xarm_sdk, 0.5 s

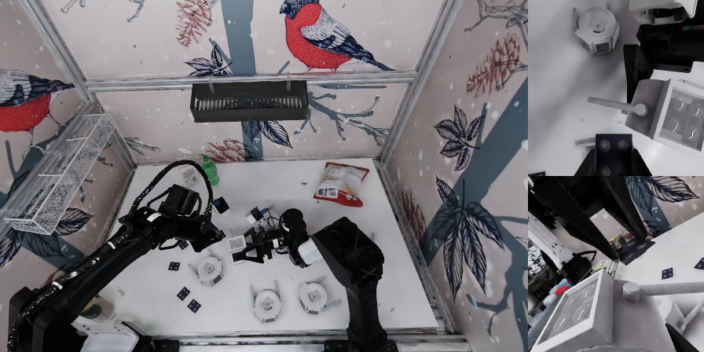R 255 35 144, -26 96 -1, 78 21 -59, 78. L 280 102 189, 29 -48 -83, -82 -57 5, 27. Camera -97 -62 895, 65 2 -76, 0 -100 -3
right.set_servo_cartesian([255.0, 35.5, 144.1, -90.8, -54.0, 15.9])
right.set_gripper_position(692)
left.set_servo_cartesian([279.8, 102.2, 189.0, 176.9, -34.0, -53.5])
left.set_gripper_position(244)

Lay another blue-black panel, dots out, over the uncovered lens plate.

right.set_servo_cartesian([254.9, 35.5, 144.1, -90.8, -54.0, 15.9])
right.set_gripper_position(587)
left.set_servo_cartesian([259.7, 54.6, 233.2, 179.5, -40.1, -69.1])
left.set_gripper_position(207)
